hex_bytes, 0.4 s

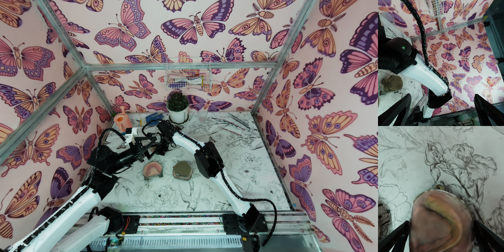R -205 771 458, -56 82 11, 20 0 98, 95. L -144 476 301, 86 -6 50, 7 -97 -24, 95. Camera 798, -1 77 64, 100 1 0

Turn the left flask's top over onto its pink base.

8CB82F70C7F08818085DE800800800800800800002
